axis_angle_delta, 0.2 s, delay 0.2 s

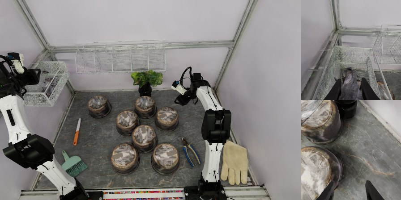R 510 -240 140, 39 47 -79, 76 -65 -1, 50. L 502 513 421, 96 -1 -29, -1 -100 3, 32. Camera -135 -46 893, 66 -1 -76, -5 -100 -2

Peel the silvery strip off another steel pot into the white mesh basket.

right position: 0.2 -0.7 -1.1; rotation: -0.63 0.69 -0.35 2.5; gripper: 5.0
left position: 0.6 0.2 -2.1; rotation: 0.29 0.89 -0.35 1.8; gripper: 0.0
